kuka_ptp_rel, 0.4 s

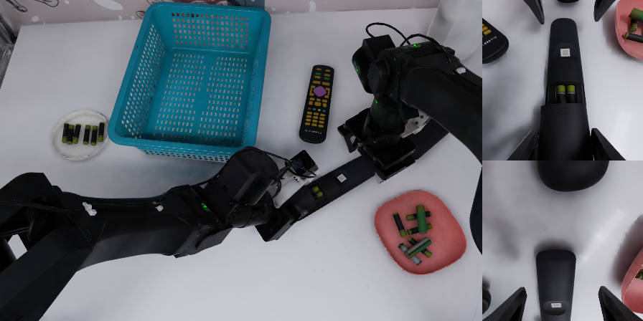R joints 15 120 93 -64 0 70, 373 -209 47, -5 0 -100, -83 -55 4, 71. L joints -48 111 56 13 7 5, 299 -72 35, 38 -63 -68, -85 -53 2, 49. Camera 10 -15 724, 47 4 -88, 3 -100 -3

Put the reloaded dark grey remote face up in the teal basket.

R: PTP_REL {A1 0.10, A2 0.00, A3 0.01, A4 -0.13, A5 0.11, A6 0.05}
R: GRIP(71.6)
L: PTP_REL {A1 0.06, A2 -0.16, A3 -0.34, A4 0.38, A5 0.10, A6 -0.20}
L: GRIP(38.8)
